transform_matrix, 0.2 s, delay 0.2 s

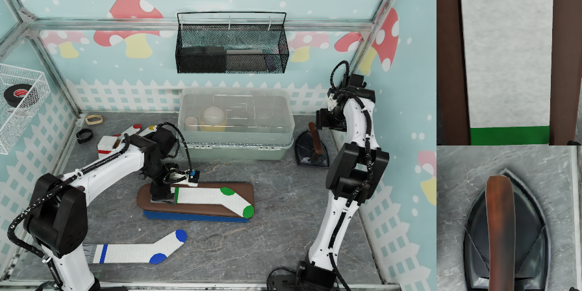R 491 -479 162, 38 -6 -92, -15 -99 0, 66. L 295 77 99, -5 -26 -96, -99 11 2, 77. Camera -114 -30 871, 61 -6 -79, -7 -100 2
right matrix: 0.914 -0.151 0.378 0.491 -0.139 -0.989 -0.057 -0.479 0.382 0.000 -0.924 0.162; gripper: 0.066
left matrix: -0.099 -0.994 -0.046 0.295 -0.958 0.108 -0.264 0.077 0.268 0.018 -0.963 0.099; gripper: 0.077

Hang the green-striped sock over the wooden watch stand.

right matrix: 0.912 -0.151 0.382 0.492 -0.141 -0.989 -0.055 -0.479 0.386 -0.004 -0.923 0.163
left matrix: -0.086 -0.996 -0.038 0.294 -0.956 0.093 -0.279 0.073 0.281 0.012 -0.960 0.076; gripper: 0.076
